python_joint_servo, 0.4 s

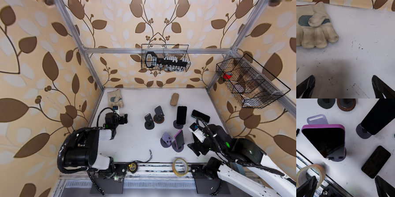R joints 43 39 50 -70 5 2, 134 -200 189, 43 30 -85, 63 -78 5, 92. L joints 1 88 22 32 6 -3, 368 291 61, 84 -10 -54, -5 -99 12, 93. Camera -61 63 802, 64 1 -77, 1 -100 0
right.servo_j([0.748, 0.686, 0.873, -1.225, 0.084, 0.028])
right.gripper.move(0.092)
left.servo_j([0.012, 1.541, 0.382, 0.554, 0.105, -0.049])
left.gripper.move(0.093)

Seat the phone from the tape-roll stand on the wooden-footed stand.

right.servo_j([0.980, 0.614, 0.790, -1.023, 0.168, 0.162])
right.gripper.move(0.093)
